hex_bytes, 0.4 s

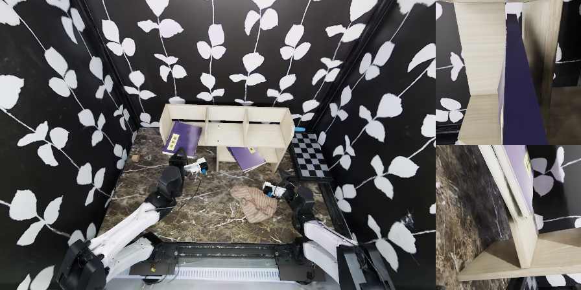R 297 761 415, -28 23 93, 27 -91 30, 90. L -142 607 450, 0 5 100, -4 100 -5, 16. Camera 893, 1 78 63, 100 -2 0

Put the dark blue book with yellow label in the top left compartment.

8248458387E280B7FA06B8099179157F28097DDFFF
